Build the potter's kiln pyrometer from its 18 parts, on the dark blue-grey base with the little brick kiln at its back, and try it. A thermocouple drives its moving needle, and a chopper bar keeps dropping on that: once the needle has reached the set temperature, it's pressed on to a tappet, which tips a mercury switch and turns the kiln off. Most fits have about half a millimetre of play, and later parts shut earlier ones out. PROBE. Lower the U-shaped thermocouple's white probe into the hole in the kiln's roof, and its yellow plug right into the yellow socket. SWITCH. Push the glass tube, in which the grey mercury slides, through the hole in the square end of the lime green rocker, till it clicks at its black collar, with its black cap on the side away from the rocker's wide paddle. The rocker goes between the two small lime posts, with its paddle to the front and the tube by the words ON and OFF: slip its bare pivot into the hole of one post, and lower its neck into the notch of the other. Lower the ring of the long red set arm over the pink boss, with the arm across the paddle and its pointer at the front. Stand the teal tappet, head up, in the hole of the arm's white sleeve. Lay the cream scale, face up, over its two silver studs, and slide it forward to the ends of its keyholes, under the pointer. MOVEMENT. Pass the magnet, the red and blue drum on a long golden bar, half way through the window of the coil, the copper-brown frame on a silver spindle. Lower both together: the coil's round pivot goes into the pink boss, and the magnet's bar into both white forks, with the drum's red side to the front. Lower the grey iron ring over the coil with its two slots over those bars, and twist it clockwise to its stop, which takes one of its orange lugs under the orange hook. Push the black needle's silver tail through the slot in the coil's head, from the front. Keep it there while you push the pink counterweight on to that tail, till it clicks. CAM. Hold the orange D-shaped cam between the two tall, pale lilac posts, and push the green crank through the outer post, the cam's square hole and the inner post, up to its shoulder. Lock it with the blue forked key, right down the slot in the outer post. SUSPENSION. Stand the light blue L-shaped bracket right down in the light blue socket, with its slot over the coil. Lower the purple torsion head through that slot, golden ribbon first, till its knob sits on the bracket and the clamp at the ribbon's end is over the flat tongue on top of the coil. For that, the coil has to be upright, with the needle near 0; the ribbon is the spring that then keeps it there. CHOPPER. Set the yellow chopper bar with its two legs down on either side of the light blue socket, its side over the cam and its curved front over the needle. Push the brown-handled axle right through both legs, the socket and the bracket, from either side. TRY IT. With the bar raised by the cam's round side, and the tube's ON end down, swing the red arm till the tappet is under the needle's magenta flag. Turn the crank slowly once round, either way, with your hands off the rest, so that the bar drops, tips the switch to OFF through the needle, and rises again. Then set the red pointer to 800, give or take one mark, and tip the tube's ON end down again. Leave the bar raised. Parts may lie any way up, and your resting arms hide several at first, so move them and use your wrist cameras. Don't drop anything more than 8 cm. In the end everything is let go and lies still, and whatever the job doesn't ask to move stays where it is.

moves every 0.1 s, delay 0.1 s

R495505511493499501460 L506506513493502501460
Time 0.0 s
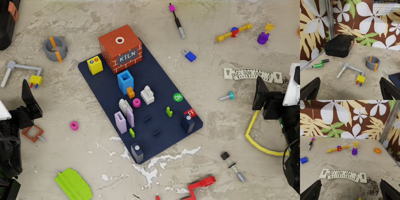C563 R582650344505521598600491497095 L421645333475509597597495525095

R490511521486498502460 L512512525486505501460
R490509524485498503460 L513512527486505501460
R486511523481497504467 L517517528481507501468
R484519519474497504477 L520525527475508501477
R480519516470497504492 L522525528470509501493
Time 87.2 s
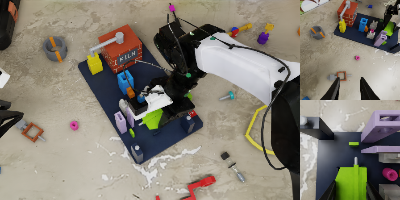C563 R506669327459588474446500584047 L437633313549568555577496436033

R501500498
R501500498
hold
hold
hold
hold
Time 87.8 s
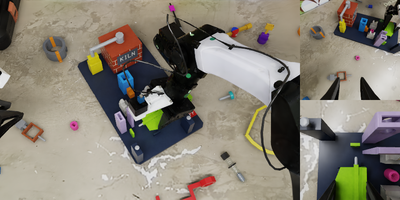C563 R506669326460588474446501584047 L437633313549568555577496436033

hold
R500500502505502496490
R499502503509504491490
R497501502510503491490
R496500500508502492490
R497498499506501495490
R498498499505501496490
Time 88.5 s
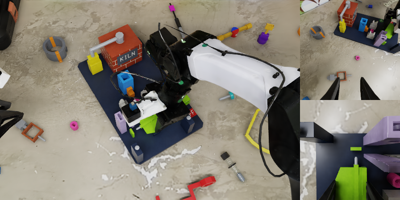C563 R505670325466591478448501585047 L437633313549568555577496436033

R499497499505501497490
R500496499504500497490
R500496500503500498490
R501495500
R502495501
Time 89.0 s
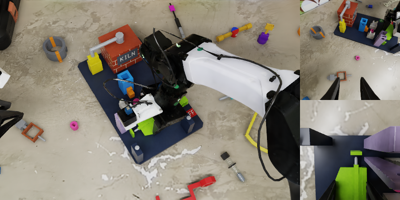C563 R504671324468593481447500585047 L437633313549568555577496436033

R502495501
R502495501
R502495501
R502495501
R502494501
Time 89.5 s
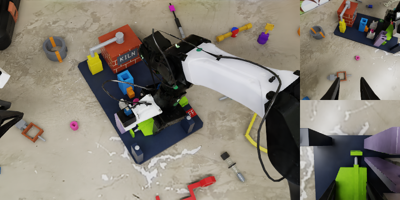C563 R504671324469593481447500585047 L437633313549568555577496436033

R502495501
R501496501
R499499503
R498500504
R498500504
